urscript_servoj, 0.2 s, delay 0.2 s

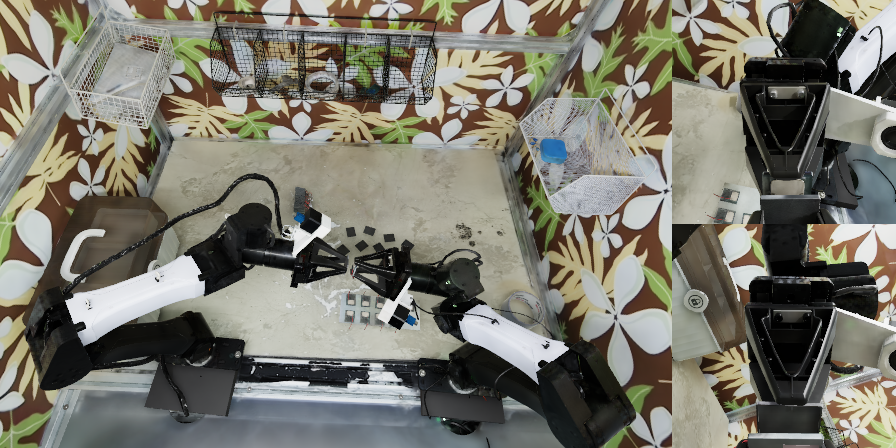R joints 34 57 13 62 -53 -61, 137 -42 273, 1 99 17, 26 -16 95, 28. L joints -49 56 38 5 40 -6, 136 -6 283, 1 -98 -20, -96 -6 26, 22. Camera -169 -16 926, 52 3 -85, 9 -100 2
servoj([0.5981, 1.0019, 0.2250, 1.0829, -0.9202, -1.0720]) # right
rq_move(176) # right
servoj([-0.8469, 0.9826, 0.6633, 0.0788, 0.6948, -0.1041]) # left
rq_move(194) # left

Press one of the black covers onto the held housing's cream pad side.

rq_move(212) # right
servoj([-0.8509, 0.9915, 0.6624, 0.0982, 0.6920, -0.1100]) # left
rq_move(232) # left
